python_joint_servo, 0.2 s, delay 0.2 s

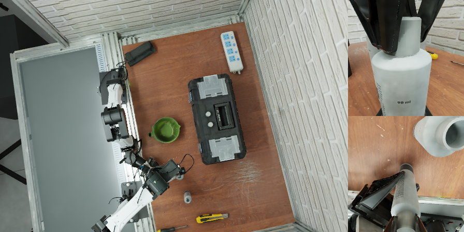R joints 36 77 70 -83 1 26, 175 -180 159, -1 0 -100, 17 -99 0, 20. L joints -85 136 57 79 -50 1, 173 -179 70, 82 -57 -1, -57 -82 -1, 35. Camera 260 -65 1332, 1 13 -99, 99 -12 -1
right.servo_j([0.624, 1.347, 1.223, -1.441, 0.009, 0.452])
right.gripper.move(0.020)
left.servo_j([-1.483, 2.371, 0.999, 1.375, -0.870, 0.013])
left.gripper.move(0.035)

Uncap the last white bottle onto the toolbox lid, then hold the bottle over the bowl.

right.servo_j([0.629, 1.351, 1.260, -1.473, 0.010, -0.279])
right.gripper.move(0.000)
left.servo_j([-1.488, 2.368, 0.997, 1.378, -0.863, 0.015])
left.gripper.move(0.000)
